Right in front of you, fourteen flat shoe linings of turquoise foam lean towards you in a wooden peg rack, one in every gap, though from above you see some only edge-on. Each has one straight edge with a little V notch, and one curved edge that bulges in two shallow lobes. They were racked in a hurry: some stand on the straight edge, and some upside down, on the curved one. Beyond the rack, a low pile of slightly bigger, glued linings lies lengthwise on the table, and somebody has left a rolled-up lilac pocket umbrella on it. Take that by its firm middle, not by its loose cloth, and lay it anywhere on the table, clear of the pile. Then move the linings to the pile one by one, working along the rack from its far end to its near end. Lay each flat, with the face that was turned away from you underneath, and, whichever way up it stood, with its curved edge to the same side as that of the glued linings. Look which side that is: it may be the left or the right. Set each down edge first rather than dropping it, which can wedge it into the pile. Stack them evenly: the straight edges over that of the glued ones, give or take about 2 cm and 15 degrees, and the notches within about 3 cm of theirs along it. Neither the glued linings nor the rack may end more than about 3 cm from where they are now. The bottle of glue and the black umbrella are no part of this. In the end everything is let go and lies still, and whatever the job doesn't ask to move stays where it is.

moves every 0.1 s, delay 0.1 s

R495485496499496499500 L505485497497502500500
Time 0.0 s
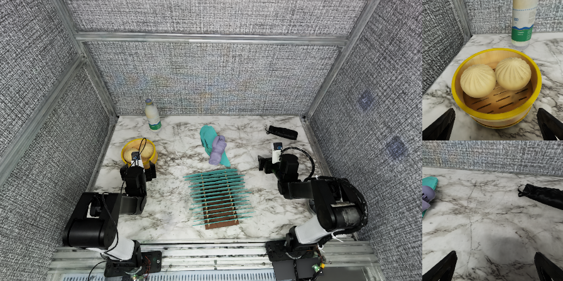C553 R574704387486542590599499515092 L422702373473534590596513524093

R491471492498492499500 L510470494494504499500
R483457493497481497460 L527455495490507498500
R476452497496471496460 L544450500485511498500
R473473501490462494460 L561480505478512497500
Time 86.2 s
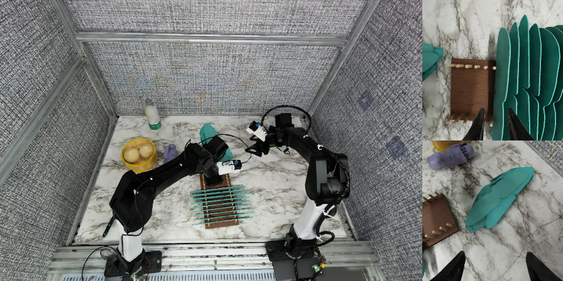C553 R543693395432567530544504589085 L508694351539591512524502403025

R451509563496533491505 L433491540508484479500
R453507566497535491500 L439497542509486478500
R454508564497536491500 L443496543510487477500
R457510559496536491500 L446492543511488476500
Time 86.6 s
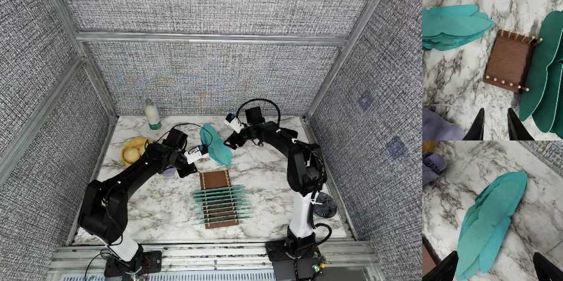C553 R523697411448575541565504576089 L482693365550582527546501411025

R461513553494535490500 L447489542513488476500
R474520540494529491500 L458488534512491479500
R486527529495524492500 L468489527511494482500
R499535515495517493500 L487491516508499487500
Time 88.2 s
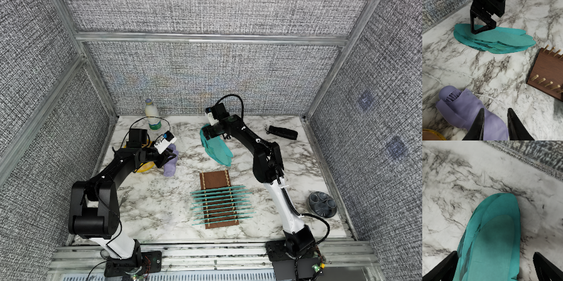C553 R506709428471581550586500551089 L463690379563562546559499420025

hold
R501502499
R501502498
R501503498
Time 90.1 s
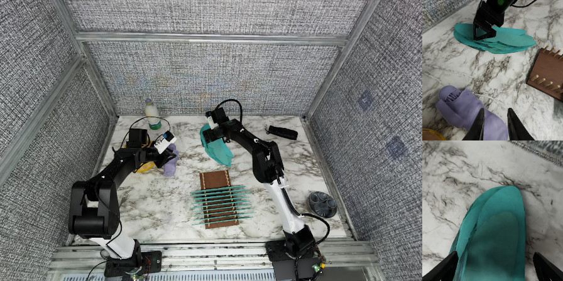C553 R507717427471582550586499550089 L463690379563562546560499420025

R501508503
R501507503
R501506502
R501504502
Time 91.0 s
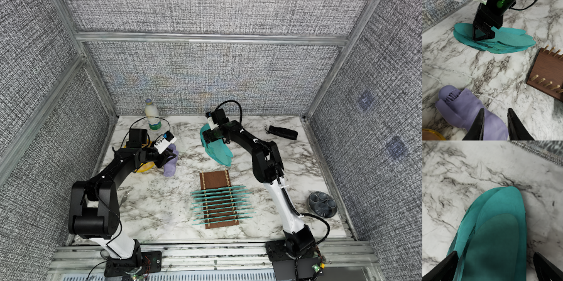C553 R507718428471581551586499550089 L463690379563562546560499420025

R501502500
hold
hold
hold
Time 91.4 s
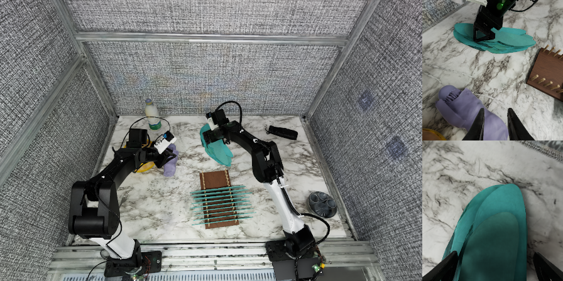C553 R507719428471581551587499550089 L463691379563562546560499420025

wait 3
R500499500500500500495
R500499500500500500495
R500498500500500500495
R500498500500500500495
R500499500500500500495
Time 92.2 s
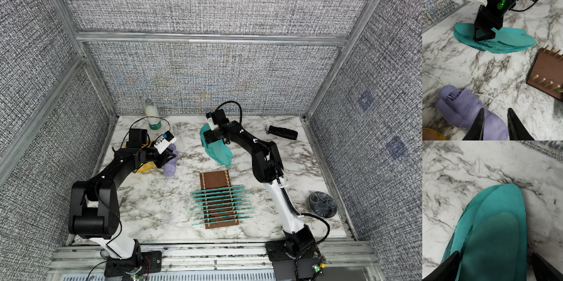C553 R507719428471581551587499550083 L463691379563562546560499420025

R500499500500500500495
R500499500500500500495
R500499500500500500495
R500499500500500500495
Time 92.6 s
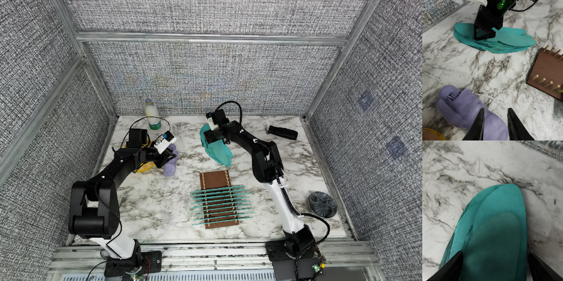C553 R507719428471581551587499550076 L463691379563562546560499420025

R500499500500500500495
R500499500500500500495
R500499500500500500495
R500499500500500500495
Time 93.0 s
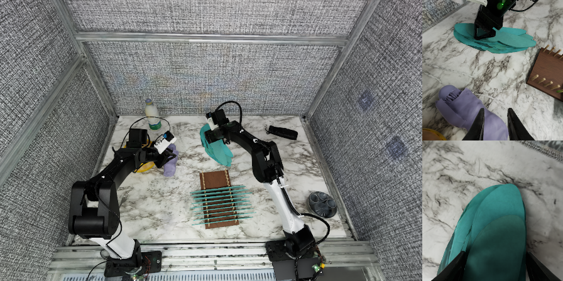C553 R507719428471581551587499550069 L463691379563562546560499420025

R500499500500500500495
R500499500500500500495
R500499500500500500495
R500499500500500500495
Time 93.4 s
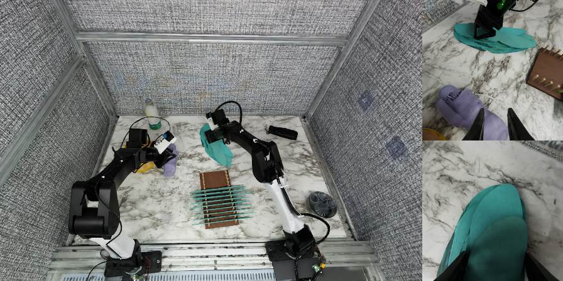C553 R507719428471581551587499550068 L463691379563562546560499420025

R500498500500500500508
hold
hold
hold
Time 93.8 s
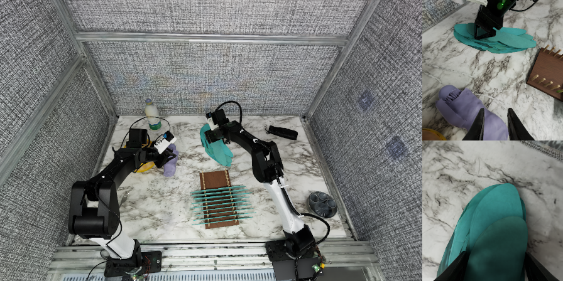C553 R507719428471582550587499550068 L463691379563562546560499420025

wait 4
R499492502502500501500
R499484503503500501500
R498475503504500502500
R498466504506500503500
R498468503505500503500
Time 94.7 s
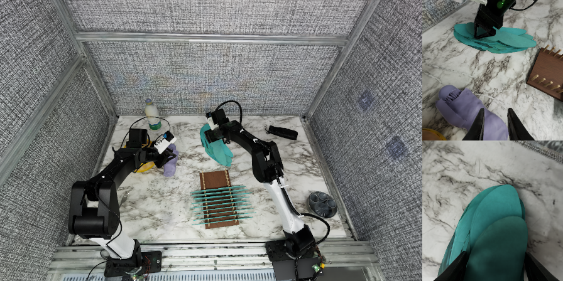C553 R507718428471581551587499550068 L463691379563562546560499420025

R498469503505500503500
R498472503505500502500
R499474502504500502500
R499475502504500502500
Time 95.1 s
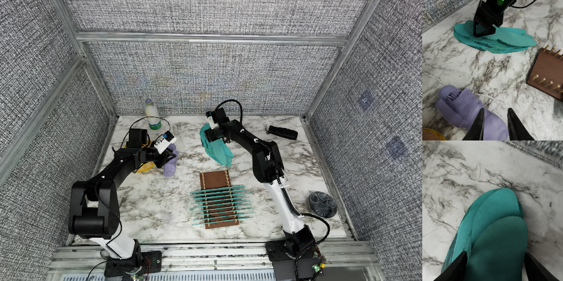C553 R507717429471581551587499550068 L463691379563562546560499420025

R498475502504500502500
R498477502504500502500
R499484502503500501500
R499494501
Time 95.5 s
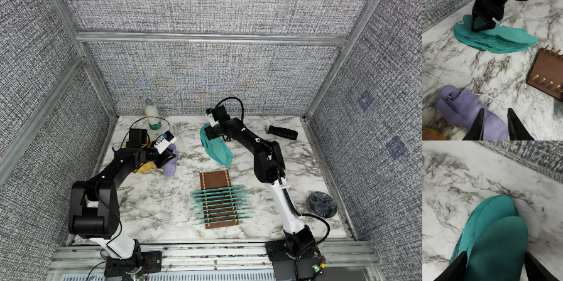C553 R506709429469578554587499550068 L463691379563562546560499420025

R499503500
R499507499
R500507499
R500506499
R500506499
R500506499
R500506499
R500506499
R500506499
R499505502499494499500
R498504504499489499500
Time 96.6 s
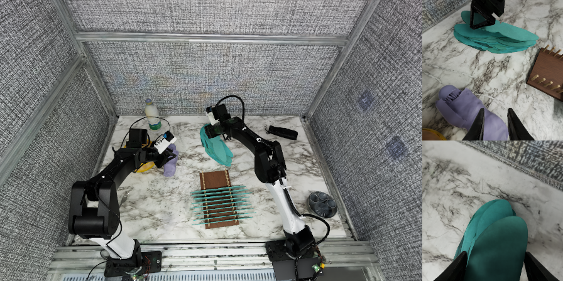C553 R506709429469578555586499551068 L463690379563562546560499420025

R497504507499484498500
R498509507498482498500
R501520502496484497500
R501530497494487497500
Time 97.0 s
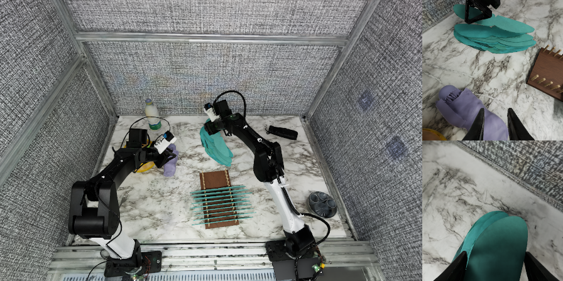C553 R505705434462575554578495562068 L463690379563562546560499420025

R500535493493491497500
R499534493494494499500
R499525494495496500500
R499518496497497500500
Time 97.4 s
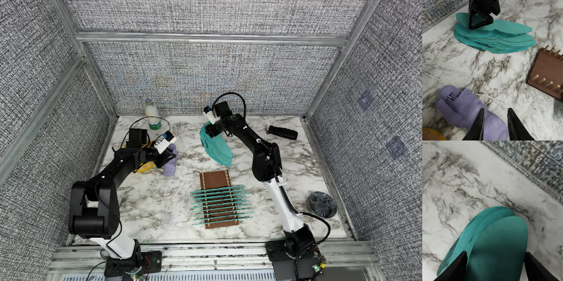C553 R505712433461579548574495567068 L463690379563562546560499420025

R499512498498498501500
R499512498
R500512498497499501500
R500511498497499501500
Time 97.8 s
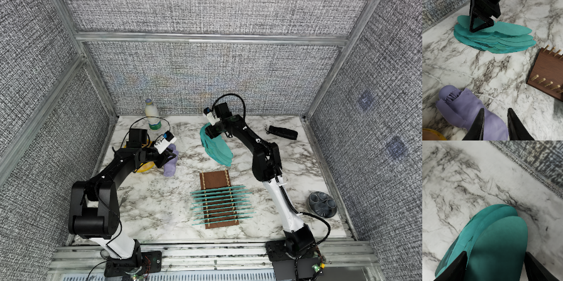C553 R505713433461579548573495568068 L463690379563562546560499420025

R500509498
R500509499
R501508499
R501505500
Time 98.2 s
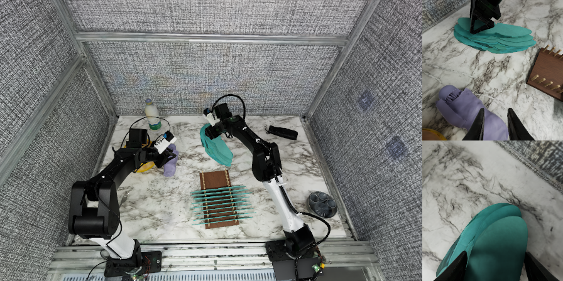C553 R505715432460579546573497568068 L463690379563562546560499420025

hold
R500497501
R500497501
R500497500
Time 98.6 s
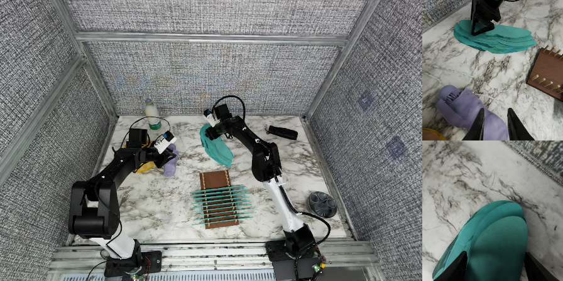C553 R505715432460579546573497568068 L463690379563562546560499420025

hold
hold
hold
R500499499500500500519
R500499500500500500519
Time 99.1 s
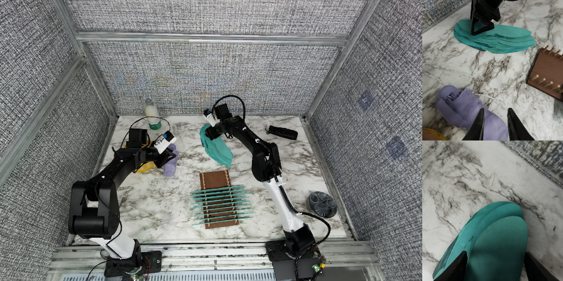C553 R505715432460579546573497568074 L463690379563562546560499420025

R500499500500500500511
hold
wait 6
R501497498500505500500
R502496496500511501500
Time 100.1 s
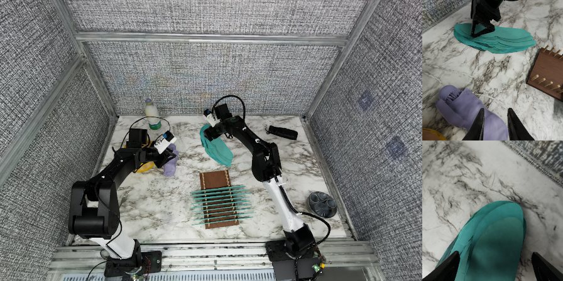C553 R505716432460579546573498568086 L463690379563562546560499420025

R503495494500516501500
R502485495501520502500
R501478498503520501500
R499478498504519502500
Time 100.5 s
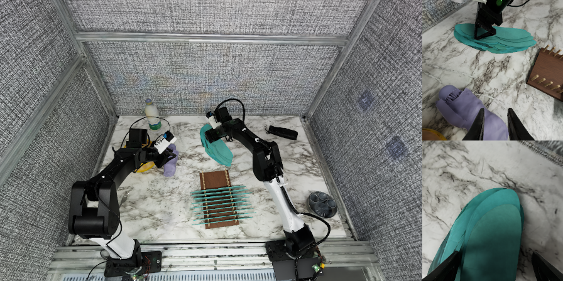C553 R508719430468582548583500556086 L463690379563562546560499420025

R499483499504514502500
R499486501505509502500
R499488504505506501500
R498486503505504501500
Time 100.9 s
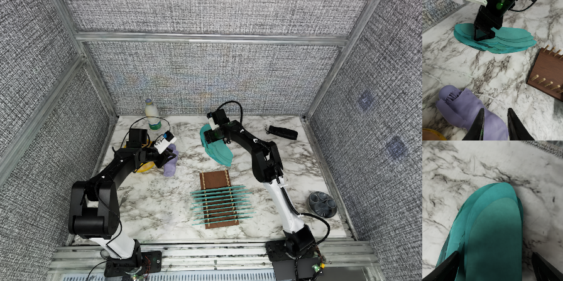C553 R508720429472582550588501548086 L463690379563562546560499420025

R499489502505503500500
R498492501504502501500
R498495500504502500500
R498496500503502500500
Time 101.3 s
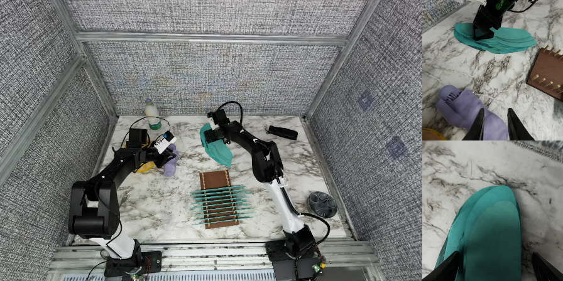C553 R508720430472580552588501547086 L463690379563562546560499420025

R499496499
R499496498
R499496498
R499496498
R499496498
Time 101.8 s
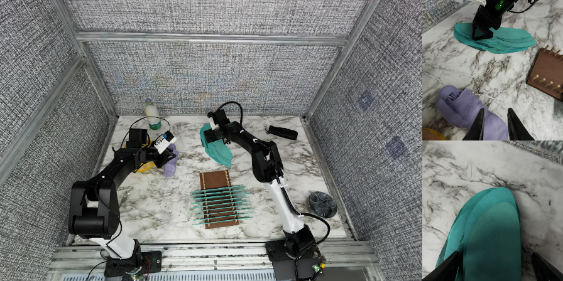C553 R508720430471580553589501546086 L463690379563562546560499420025

R500496497
R500496497
R500496498
R499497498
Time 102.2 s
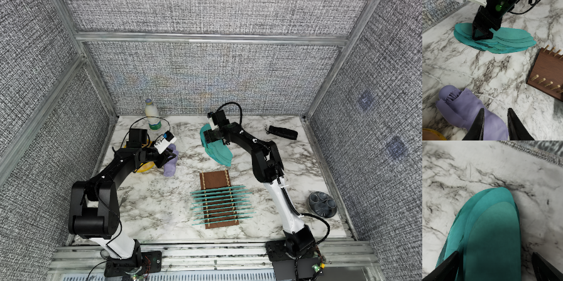C553 R508720430473579555589499545086 L463690379563562546560499420025

R499497499
R499497499
R499497499
R499497499
R499497499
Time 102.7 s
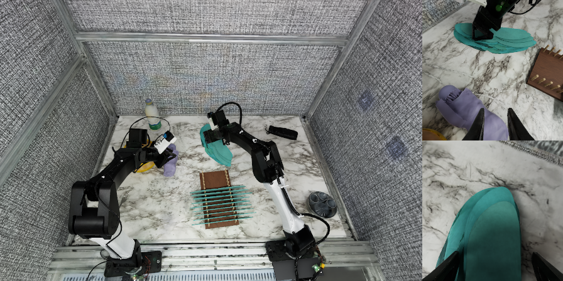C553 R508720430473580554589499545086 L463690379563562546560499420025

R499497500
R499497501
R499497501
R499497502
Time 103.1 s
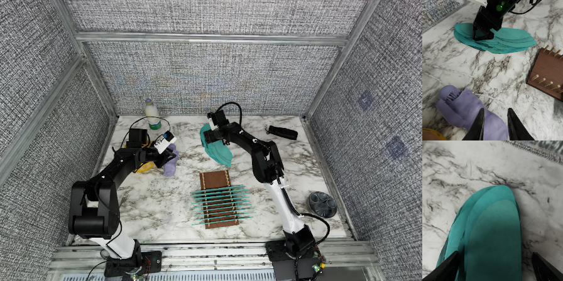C553 R508720429474580554589499545086 L463690379563562546560499420025

R498497501
R496496500
R496496500
R496496500
R497496501
R498496502
R499496502
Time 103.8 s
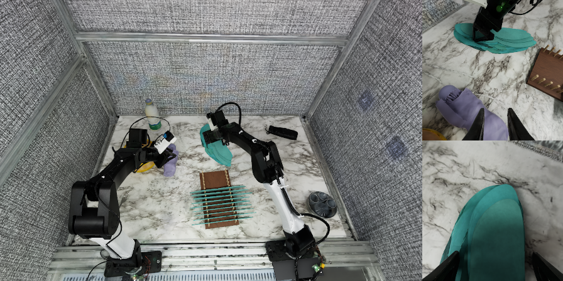C553 R507720429473580553589499545086 L463690379563562546560499420025

R499496503
R499497503
R499497502
hold
hold
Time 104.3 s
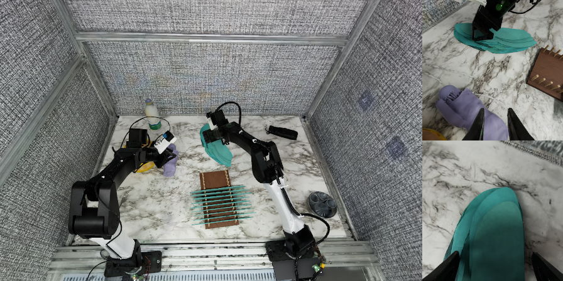C553 R507719429473580554589500545086 L463690379563562546560499420025

hold
R500500501501500500495
R500500501501500500495
R500500501500500500494
R501501500500500500494
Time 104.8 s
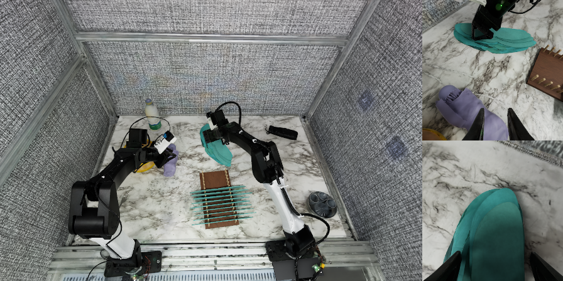C553 R506718429473579554589500545080 L463690379563562546560499420025

R501501500500500500494
R501501500500500500494
R501501499500500500494
R501502499499500500494
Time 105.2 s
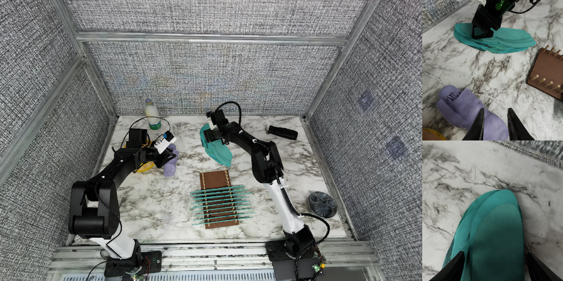C553 R506718430473579555589500545071 L463690379563562546560499420025

R501502499499500499494
R501502500499500499494
R501502500499500499494
R501502500499500500494
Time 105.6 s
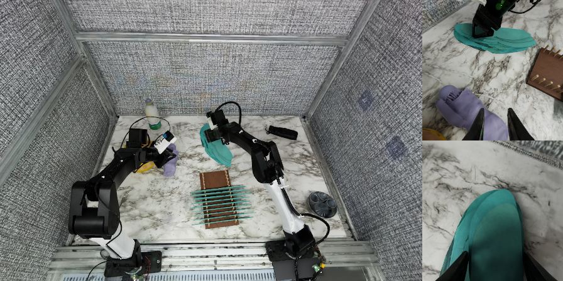C553 R506718429473579555589500545064 L463690379563562546560499420025

R501502500500500500494
R500502500500499500495
R500502499500499499494
R500502499500500500494
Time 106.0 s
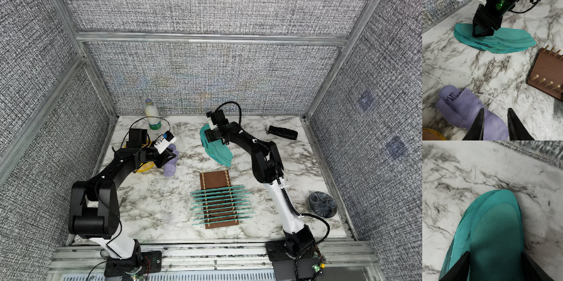C553 R506718429473579555589500545060 L463690379563562546560499420025

R500502499500500500495
R501502500500500500495
R500502500500500500507
R500502499
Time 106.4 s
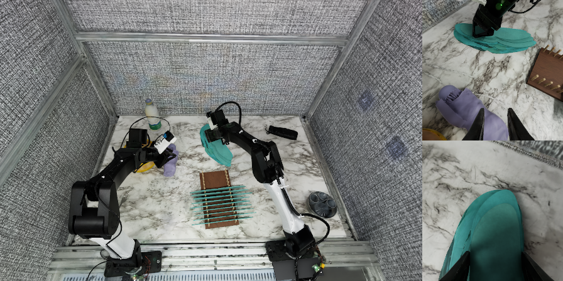C553 R506718429473579555589500545060 L463690379563562546560499420025

R500502499
R501502500
R501502500
R500502499
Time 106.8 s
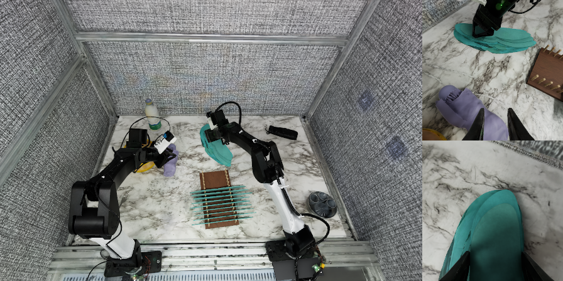C553 R506718429472579555589500545060 L463690379563562546560499420025

R500502499
R500502499
R501502499
R501502499
R501502499
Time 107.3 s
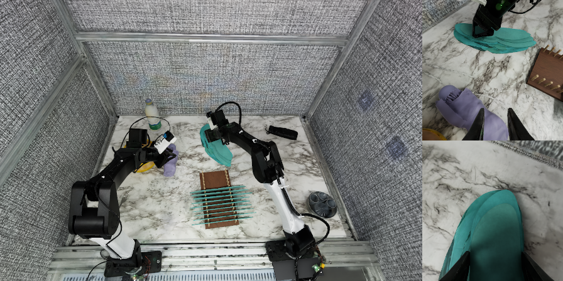C553 R506718430472579555589500545060 L463690379563562546560499420025

hold
hold
R500502499499500499517
R500502499499500499517
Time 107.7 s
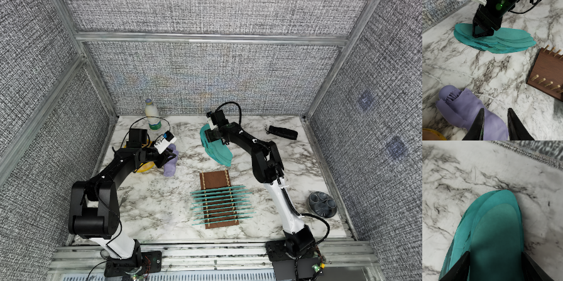C553 R506718429472579555589500545065 L463690379563562546560499420025

R500501499499500499511
hold
hold
hold
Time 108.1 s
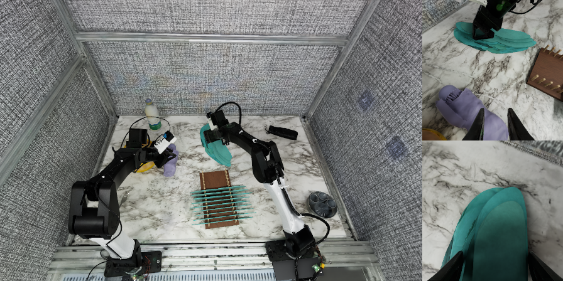C553 R507719429473580554589500545076 L463690379563562546560499420025

R499500502
R499501503
R499502502
R499502502
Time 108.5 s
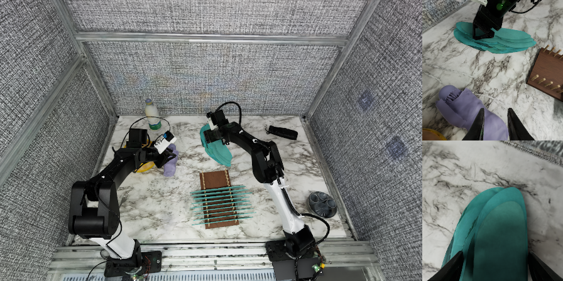C553 R507718429473580554589500545076 L463690379563562546560499420025

R499502502
R499502502
R499502502
R499503502
R500503502
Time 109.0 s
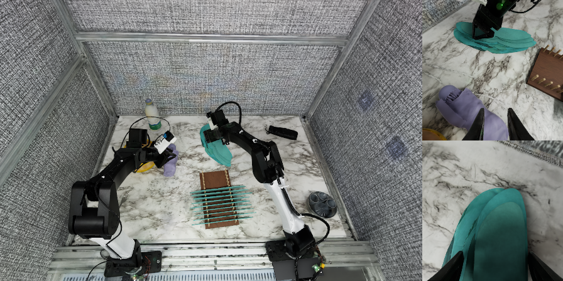C553 R507718429473580554589500545076 L463690379563562546560499420025

R500504501
R500504501
R500504501
R500504501
R500503501
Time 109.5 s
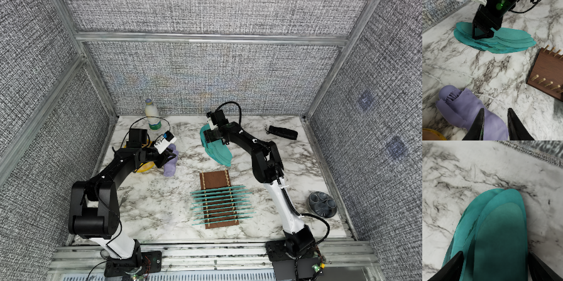C553 R507718429473580554589499545076 L463690379563562546560499420025

hold
hold
hold
hold
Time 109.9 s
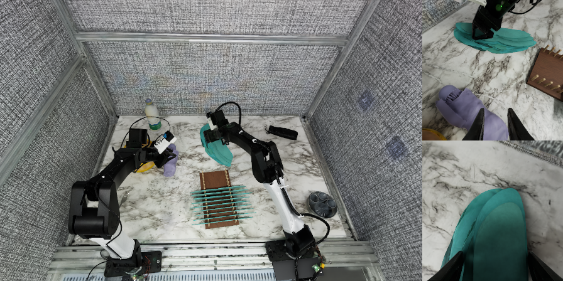C553 R506719429473579555589499545076 L463690379563562546560499420025

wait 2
R500501499500500500495
R500501499500500500495
R500501499500500500494
R501501499499500500494
R501502498499500500494
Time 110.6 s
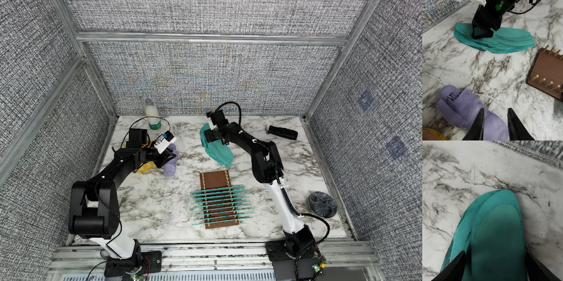C553 R506718430473579555589499545068 L463690379563562546560499420025

R501502498499500500494
R500502498499499500494
R501502498499500500494
R501502498499500500494
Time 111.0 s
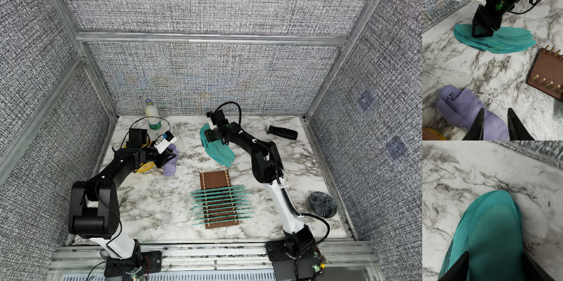C553 R506718430473579555589499545061 L463690379563562546560499420025

R501502498499500500495
R501501498499500499495
R501502498499500499507
R501502498
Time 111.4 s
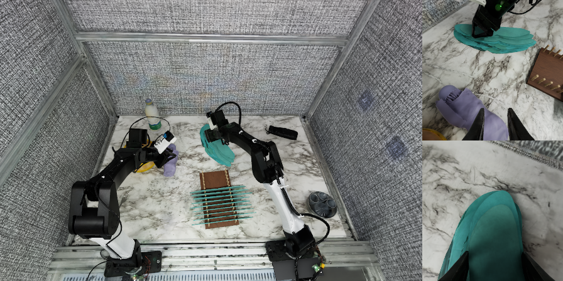C553 R506718430473579555589499545061 L463690379563562546560499420025

R501501498
R501501498
R501501498
R501501498
R501502498
R501501498
R501501498
R501501498
R501501498
R501501498
R501501498
R501501498499500500522
R501501499499500500522
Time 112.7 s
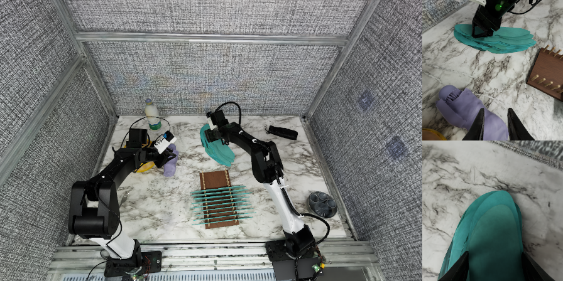C553 R507719429473580554589499545069 L463690379563562546560499420025

R500499501500500500513
R499498501
R499498501
R499498501
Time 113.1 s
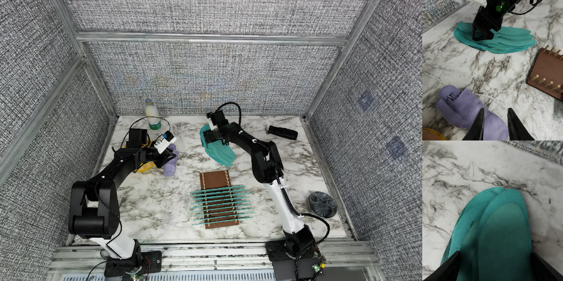C553 R507719429474580554589499545082 L463690379563562546560499420025

R499499501500497502500
R499501501500495503500
R498501501500495503500
R497500500500495502500
R498500501500497502500
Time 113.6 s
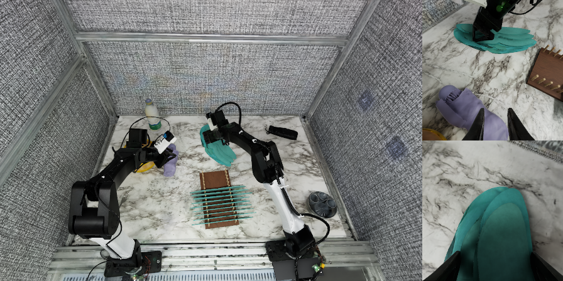C553 R506719428471580553588500548082 L463690379563562546560499420025

hold
R499500502
R499500502
R500500502
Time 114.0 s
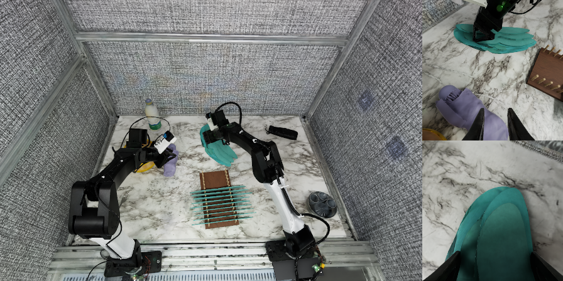C553 R506719428469580552587501549082 L463690379563562546560499420025

R500500502
R500500502
R500500502
R500500502
